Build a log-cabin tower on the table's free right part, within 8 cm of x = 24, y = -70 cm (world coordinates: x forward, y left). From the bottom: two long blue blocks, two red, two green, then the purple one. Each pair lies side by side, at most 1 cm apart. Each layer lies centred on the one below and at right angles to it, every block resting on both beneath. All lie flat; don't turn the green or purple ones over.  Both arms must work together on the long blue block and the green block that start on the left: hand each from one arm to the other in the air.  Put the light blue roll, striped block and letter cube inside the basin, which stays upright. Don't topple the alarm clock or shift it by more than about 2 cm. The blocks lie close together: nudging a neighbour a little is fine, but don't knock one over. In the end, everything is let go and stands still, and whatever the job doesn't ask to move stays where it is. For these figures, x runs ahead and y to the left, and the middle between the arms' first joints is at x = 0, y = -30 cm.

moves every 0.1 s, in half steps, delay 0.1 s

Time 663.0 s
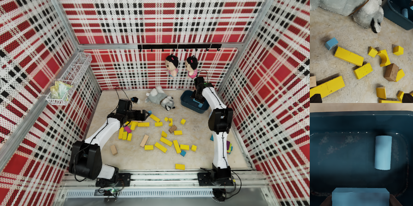C551 R583698417518592536584505445056 L478682368556565551583454467090

R520574514506508492490 L328524438509460563500
R520554510506508492490 L333520440511466557500
R519540507506508492490 L338518443512470551500
R521528504505508491490 L349518444512476542500
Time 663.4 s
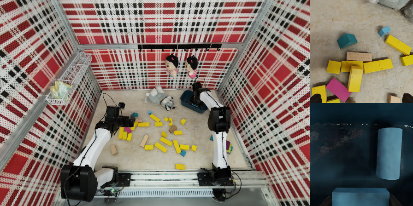C551 R584710416519592534584503445056 L452684361524573564597481485090

R521518504505508491490 L360520445511482535500
R519506507505508491490 L387518452507484521500
R520508505505508491490 L414514461503486513500
R520508505504508493490 L460508477503496504500
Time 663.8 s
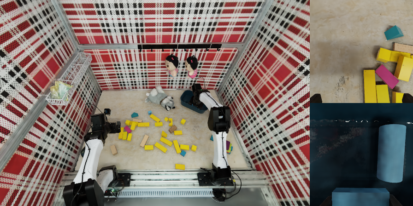C551 R584712416519592534584503446056 L428687353502572569600497500090

R520508505504508493490 L489506486
R517508502504508493490 L507506490
R513508500503508495490 L509504491
R510506498501506498490 L506504492
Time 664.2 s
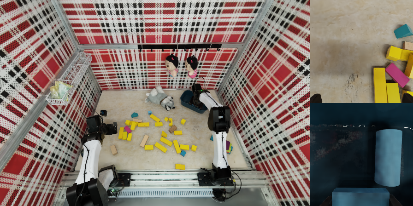C551 R585712416522591535583501445056 L424687352500572570600498501090

R505500503 L505502494
hold
hold
hold
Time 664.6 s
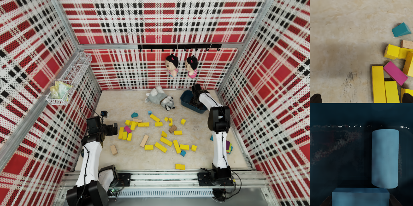C551 R586713416524591535582501443056 L425688351501571570600498500090

hold
hold
hold
R497498501500500500516
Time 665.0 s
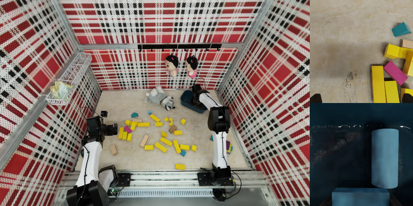C551 R586713416524591535582501443056 L425688351501571570600498500090

R497498501500500500516
R501500494496500500512
R503502486494500499500
R501468480489498499500
